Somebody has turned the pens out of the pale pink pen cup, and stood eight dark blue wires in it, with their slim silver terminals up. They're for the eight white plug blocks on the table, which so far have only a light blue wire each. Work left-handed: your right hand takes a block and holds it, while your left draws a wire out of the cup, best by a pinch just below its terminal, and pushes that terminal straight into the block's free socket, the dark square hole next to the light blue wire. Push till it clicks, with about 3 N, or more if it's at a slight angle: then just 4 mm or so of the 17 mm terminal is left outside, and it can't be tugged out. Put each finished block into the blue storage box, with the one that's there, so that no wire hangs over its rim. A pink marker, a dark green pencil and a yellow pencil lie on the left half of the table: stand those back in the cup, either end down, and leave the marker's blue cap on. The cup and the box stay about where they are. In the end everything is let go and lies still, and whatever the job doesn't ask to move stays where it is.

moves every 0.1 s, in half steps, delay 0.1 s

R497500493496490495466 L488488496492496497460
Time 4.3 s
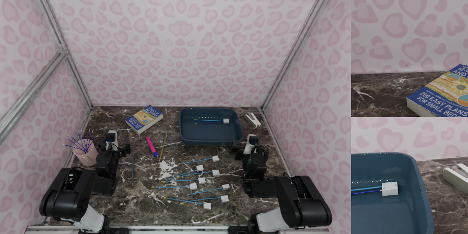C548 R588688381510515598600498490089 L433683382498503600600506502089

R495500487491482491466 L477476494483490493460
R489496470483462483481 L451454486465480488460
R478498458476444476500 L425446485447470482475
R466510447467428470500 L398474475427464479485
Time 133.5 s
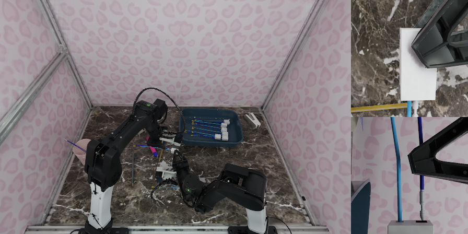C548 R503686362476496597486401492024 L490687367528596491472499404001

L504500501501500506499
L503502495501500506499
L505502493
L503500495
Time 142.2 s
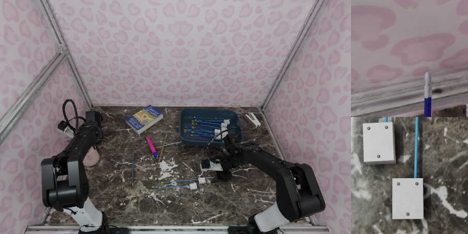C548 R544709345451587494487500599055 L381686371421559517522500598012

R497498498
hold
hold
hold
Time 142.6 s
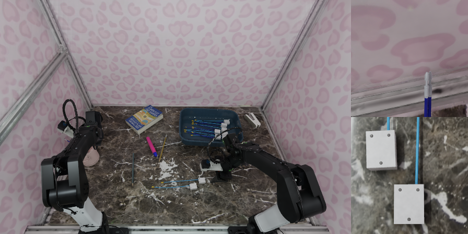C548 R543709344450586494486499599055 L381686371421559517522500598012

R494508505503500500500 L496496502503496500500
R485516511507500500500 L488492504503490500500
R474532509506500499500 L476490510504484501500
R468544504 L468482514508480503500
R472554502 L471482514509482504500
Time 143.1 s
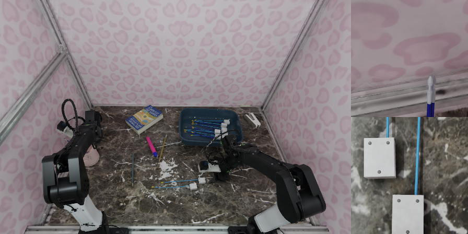C548 R540711344449586495484496599055 L379688372421560514518501598012

R479558502497506498500 L477486508508486506500
R491546506498506496500 L487486505505490506500
R497534508498506496500 L491484503504494505500
R499520509500504497500 L494480505504496505500
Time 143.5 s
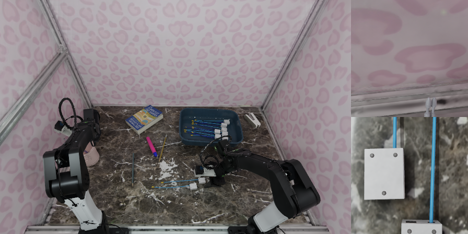C548 R537718342449586493484499599055 L376689373420559510512500599012

R501516508498504496500 L495478504507496505500
R504514505498504496500 L494478505507496505500
R503514502498504496500 L494478505505498503500
R503512502 L495480504504498505500
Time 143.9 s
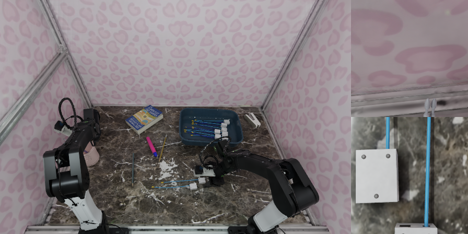C548 R537719343449586494485498599055 L376688373420559510511499599012

R503512502 L497488500
R503510502 L498494499
R503508502
R503504502
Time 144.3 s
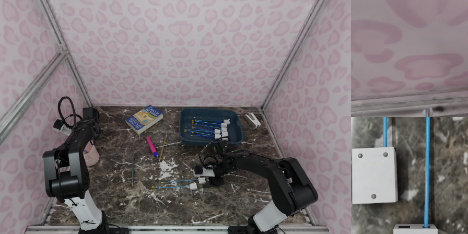C548 R537720343449586493486499599055 L375686373419557509510498599012

hold
hold
hold
hold
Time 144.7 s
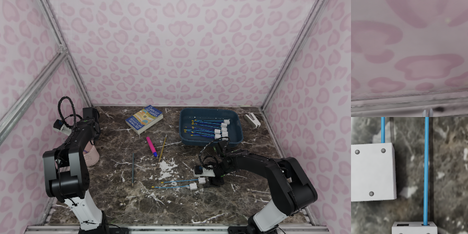C548 R537720343450586494487500599055 L375686373419557509510498599012

hold
L502504501
L502508501498500499500
L500518503495500497500
L500526503492500497500
L500532503491500496500
L500536503491500496500
L502528501492500497500
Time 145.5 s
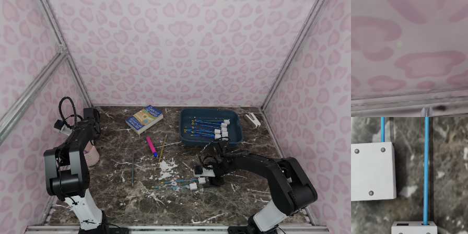C548 R537720343450586494487500599055 L375688373419558508510500599012

L502520501
L502514501
L502514501
L502514501
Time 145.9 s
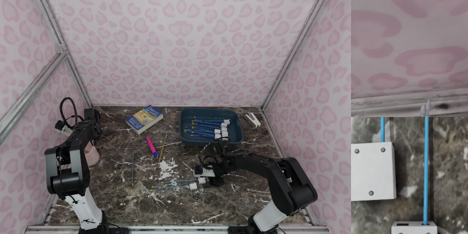C548 R537720343450586494487500599055 L375690373419558507510502599012

L502512501
L502508501
L502502501
hold
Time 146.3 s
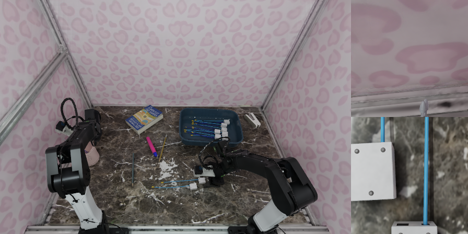C548 R537720343450586494487500599055 L375691373419559506510503599012

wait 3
L503492500503502500500
L501482498506502502500
L501472498509502501500
L502464497510502502500
L502462494513502502500
L500464493512500501500
L502474494509500501500
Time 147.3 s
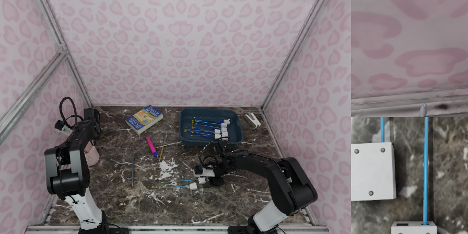C548 R537720343450586494487499599055 L375688373419558508510500600012

L502486494
L502488494
L502488494
L502488494
L502490494
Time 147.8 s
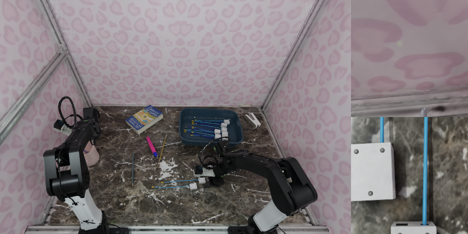C548 R537720343450586494487499599055 L375687373419557509510499600012

L502494494
L501502496
L500506497
L500504500
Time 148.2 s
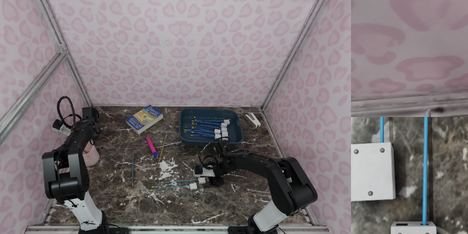C548 R537720343450586494487499599055 L375685372418557510510497599012

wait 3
L499506502498502499500
L499512502496502499500
L499522502494500498500
L499530502490500498500
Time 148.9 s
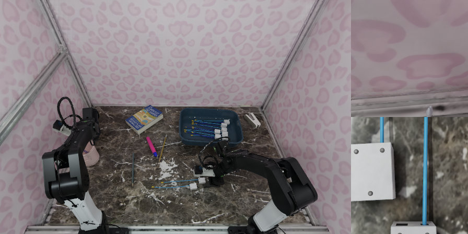C548 R537720343450586494487499599055 L375686372419558510510497599012

L499536502487500498500
L498542503487500498500
L498534503490500498500
L498524503493500500500
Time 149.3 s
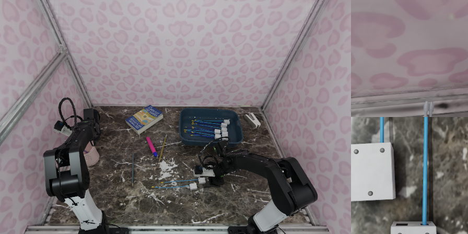C548 R537720343450586494487499599055 L375689373419558508510500600012

L499518502
L499516502
L497516500494500498500
L497518500493500500500
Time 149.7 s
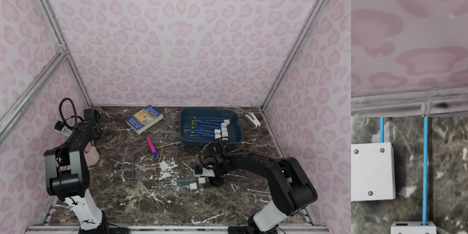C548 R537720343450586494487499599055 L375689373419558508510500600012

L497516500
L498510499
hold
hold
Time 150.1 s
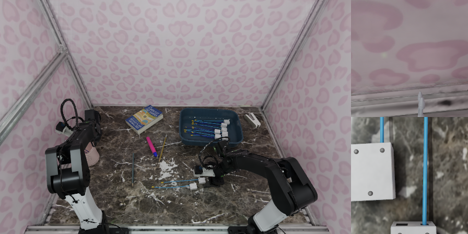C548 R537720343450586494487499599055 L375692373420559507510502599012

hold
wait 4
L498488499504500501500
L498478499506500502500
L500472497509500501500
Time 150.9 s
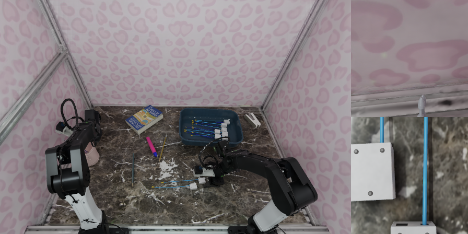C548 R537720343450586494487499599055 L375692373420559507510503599012

L500466497510500502500
L501466496510500502500
L500470493509500501500
L499478494506500502500
L499484494
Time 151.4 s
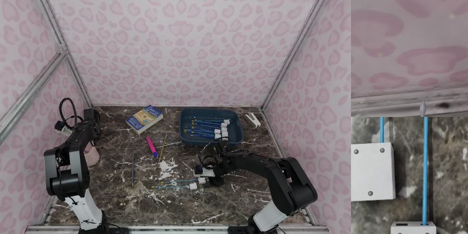C548 R537720343450586494487499599055 L375689373419558508510501599012

L501486496
L501486496
L501484496506500502500
L500486497
L500490500
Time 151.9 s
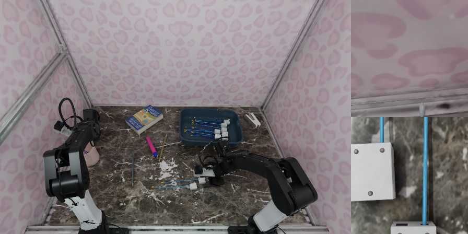C548 R537720343450586494487499599055 L375688372419558508510500599012

L500496500
hold
hold
hold
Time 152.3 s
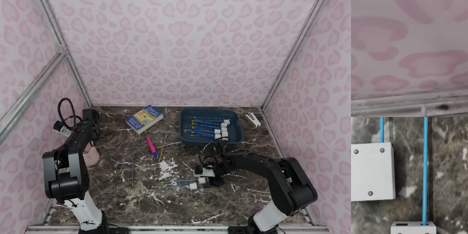C548 R537720343450586494487499599055 L375687372419558509510499599012

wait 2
L500496500
L500494500
L500494497
L498492496
L497492493
L498494489
L499498492
L501500496
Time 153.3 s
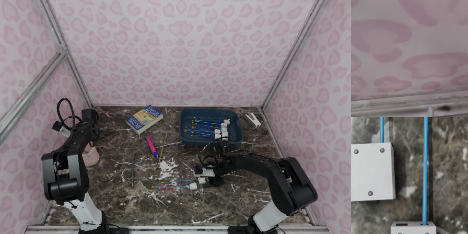C548 R537720343450586494487499599055 L375687370419558509510499599012

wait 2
L501500506
L502500511
L501500516
L501498520
L502500521
L502506518
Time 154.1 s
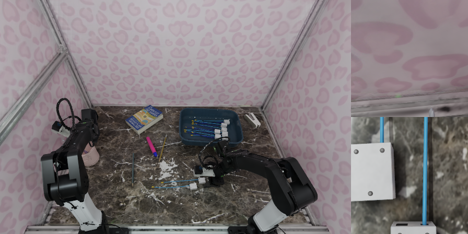C548 R537720343450586494487499599055 L375686371419557510510498599012

L502512514
L502512511
L502510511
L504510512
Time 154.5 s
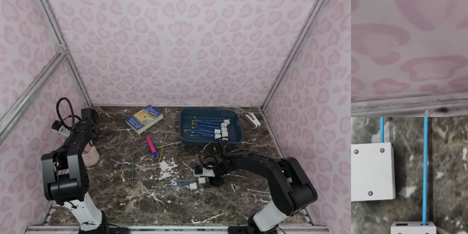C548 R537720343450586494487499599055 L375686371419557510510498599012

L504510512
L502508511
L500500507
L500498503
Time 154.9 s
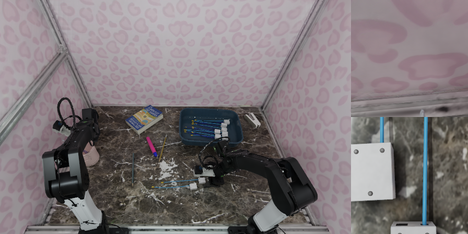C548 R537720343450586494487499599055 L374687372419558509510499599012

hold
hold
hold
L501500496
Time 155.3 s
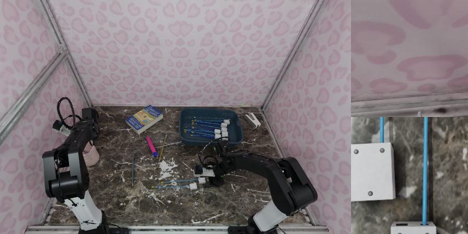C548 R537720343450586494487499599055 L374687373419557509510498600012

L500500493
L500500490
L499500487
L500500483
L499500477
L497498476
L497492476
L500490483
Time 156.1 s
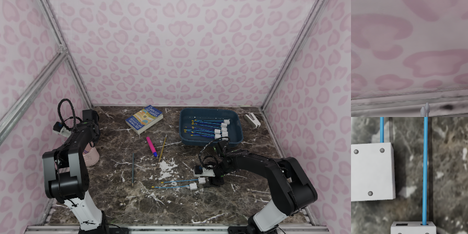C548 R537720343450586494487499599055 L375688371419558508510500600012

L499490487
L497492491
L497494491
L497494491
L497494491
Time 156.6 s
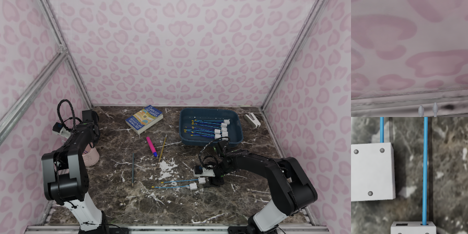C548 R537720343450586494487499599055 L375688370419558508510500600012

L497494493
L498496496
hold
hold
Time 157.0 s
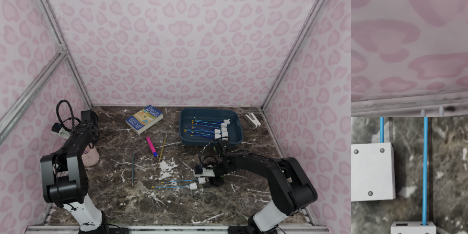C548 R537720343450586494487499599055 L375687369418557509510499599012

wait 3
L500506503
L500508503500500497500
L500514503497500498500
L500522503495500497500
L500526503492500497500
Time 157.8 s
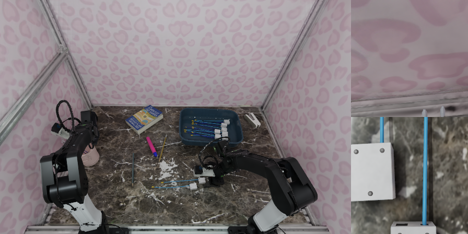C548 R537720343450586494487499599055 L374687369419557509510499599012

L500530503492500497500
L500528503492500497500
L500526503492500497500
L500522503494500498500
L500522503494500498500
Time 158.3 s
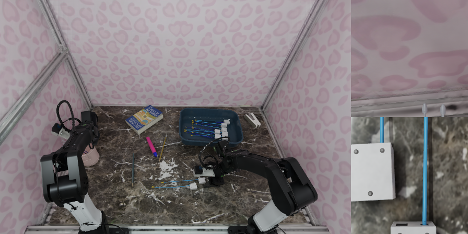C548 R537720343450586494487499599055 L374688369419558508510500599012

L500522503494500498500
L500522503494500498500
L500518503
L502508501
L502502501
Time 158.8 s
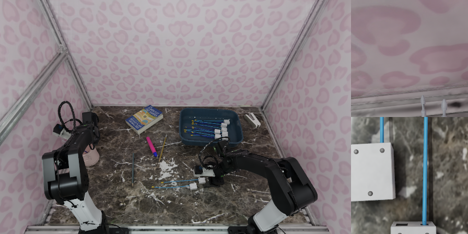C548 R537720343450586494487499599055 L374691369419559507510503599012

L500498503
L500498503
L499494504
L500490507504500501500
L502490511
L501488516
L500494514
L501498513501500498500
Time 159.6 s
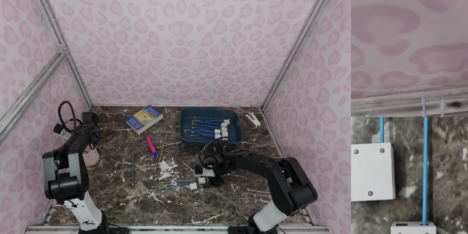C548 R537720343450586494487499599055 L374691369419559507510503599012

L501498508
L501496508
L503492507
L503490507
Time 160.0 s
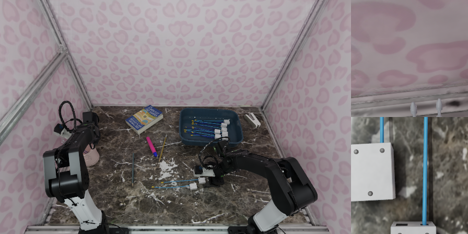C548 R537720343450586494487499599055 L374692370420559507511503599012

L503490507
L503490507
L501494506
hold
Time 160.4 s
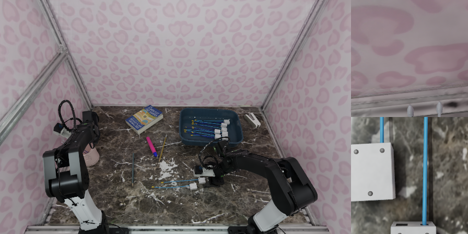C548 R537720343450586494487499599055 L374691371420559507510503599012

hold
hold
hold
hold
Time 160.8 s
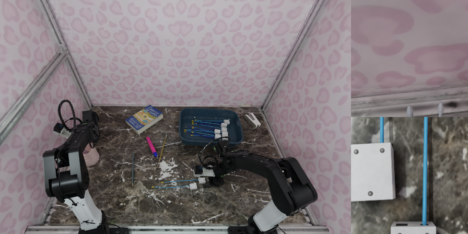C548 R537720343450586494487499599055 L374691371420559507510502599012

R500500500500500500460 L500498500502500501488
R500500500500500500460 L500498500502500501488
R500500500500500500476
R500500500500500500489
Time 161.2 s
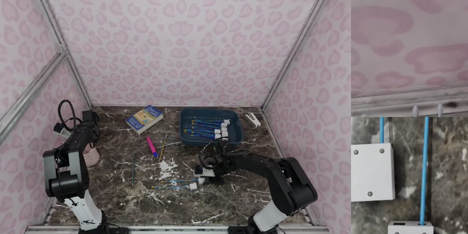C548 R537720343450586494487499599024 L374691371420559507510502599001

R500500500500500500489
R500500500500500500489
R500486500 L498486499
R500474500 L496472499
R495446504497502500490 L489426502499502502499
R489422505493506500490 L484380506497508500499
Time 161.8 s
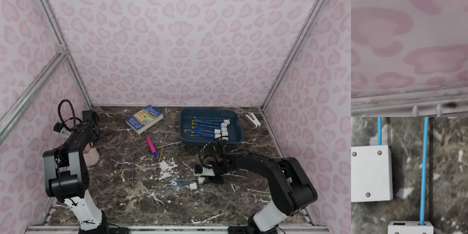C548 R537719344450586494487499599024 L374689371420559507510502599001

R475412512482514502490 L487346501494516501499
R462416513470524501490 L492332490487522501499
R447434517454536502490 L518358481479536502499
R439452518440544502490 L538392480470548501499
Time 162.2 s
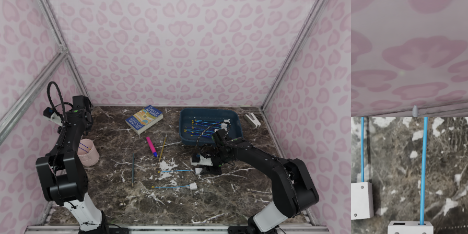C548 R531705350447585495493502600024 L372666375419557514516499599001

R431462522432550504490 L570448480462566503499
R428458526429552504490 L590478490459578503499
R425452528431554505490 L606502498461588504499
R423448529431554505490 L609510505462592505499
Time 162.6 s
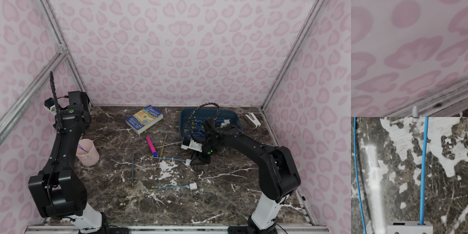C548 R519698357442580484514529595024 L381657371425560528544514589001

R427450527432552504490 L610512511467594506499
R430454527433552505490 L610510513468596507499
R447466517444542503490 L613510513469596505499
R460476509454532502490 L616510512471596507499
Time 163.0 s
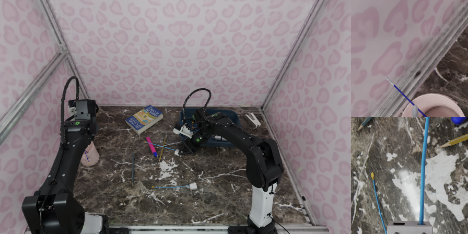C548 R507690365435572478533554578024 L398659371441566547577528557001

R478488500468520500490 L617514511471598507499
R490494498478512500490 L620518506468598507499
R496500495487506498490 L619522500473598511499
R498500496493504500490 L620524499478598514499
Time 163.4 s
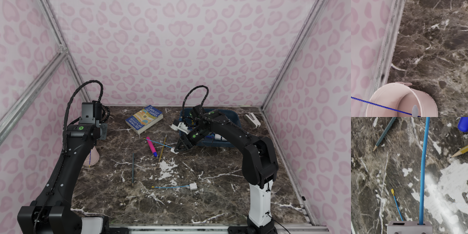C548 R504688365432569475541564565024 L415661373464572559593535513001

L617528496492598519499
L614528497504596522499
L613528503516596523499
L611518512526596526499
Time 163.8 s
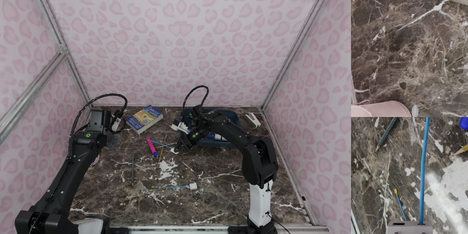C548 R504688365432568474542566563024 L431669371486576563585542468001

L612512517533598523499
L614508518537598524499
L617504518538600522499
L619502517540600523499
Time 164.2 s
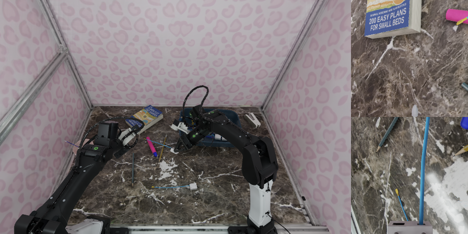C548 R504688365432568474542566562024 L446677370508572569558553438001

L622502514540600523499
L621508511538600522499
L621516509537600521499
L620518503537600521499
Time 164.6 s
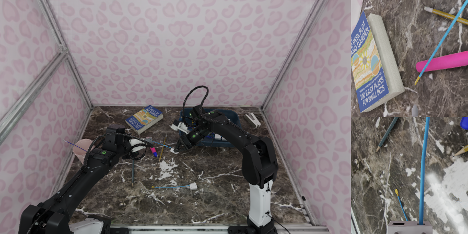C548 R504688365431568474542566563024 L462682372533565568520566427001

L618518502535592517499
L618518499531582515499
L608514502526562508499
L598504507522546503499
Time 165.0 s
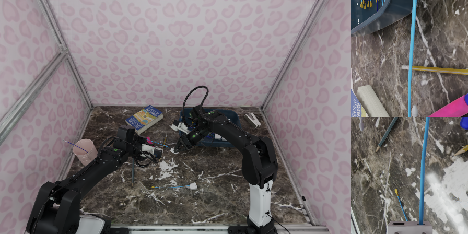C548 R504688365431568474542566563024 L477690372552565556483572432001

L571484510521528498499
L549470510519518494499
L530468509516510491499
L521472508512508494499
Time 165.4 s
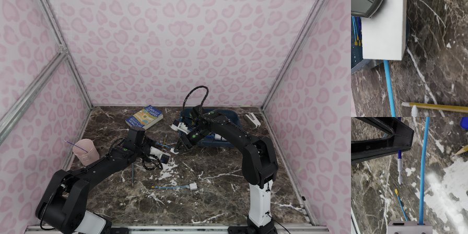C548 R504688365431568474542566563024 L487692372557563552473575439001

L515476506509506494499
L514478505508506496499
L514478505508506496499
L514478505508506496499
L512480504508506496499
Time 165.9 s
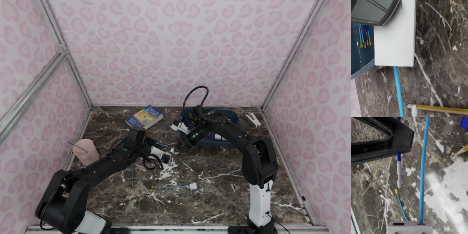C548 R504688365431568474542566563024 L487691372558562553473576440001

L509486501505506496499
L507492500502504497499
L506494499
L503498500
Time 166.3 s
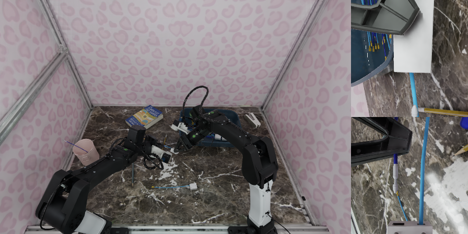C548 R504688365431568474542566563024 L488689373560560553473578443001

hold
hold
hold
hold
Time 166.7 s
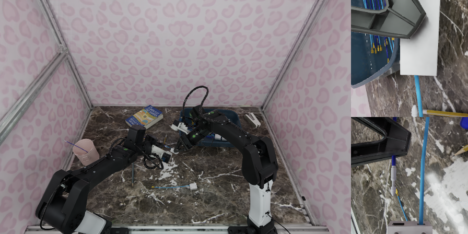C548 R504688365431568474542566563024 L489689373561559553473578443001

L506502499
L511504498500498503499
L515502496
L512502496
L504502501499492502499
L499502504500492500499
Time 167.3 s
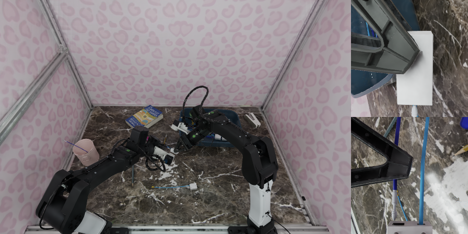C548 R504688365431568474542566563024 L492689371562559552471578445001

L495502507500492500499
L494502505500492500499
L494504505499492502499
L493506503497492500499
